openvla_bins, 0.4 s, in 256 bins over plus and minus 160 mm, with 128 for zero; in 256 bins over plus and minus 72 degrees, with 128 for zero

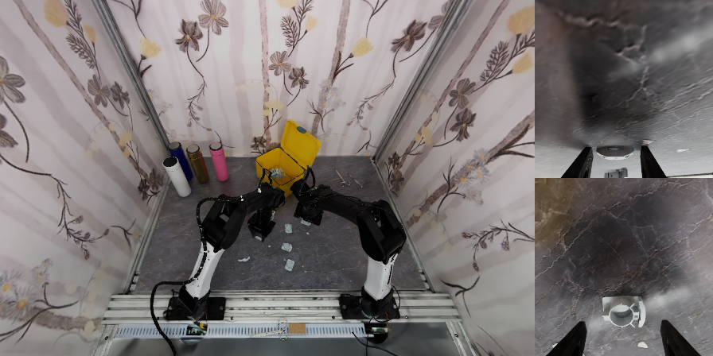R 177 179 962, 7 47 88, 92 30 -24, 65. L -36 252 934, -17 83 54, 88 37 -30, 41. Camera 897, 1 -63 -77

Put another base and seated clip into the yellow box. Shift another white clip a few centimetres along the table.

128 135 135 128 128 128 167 128 128 128 128 128 128 105
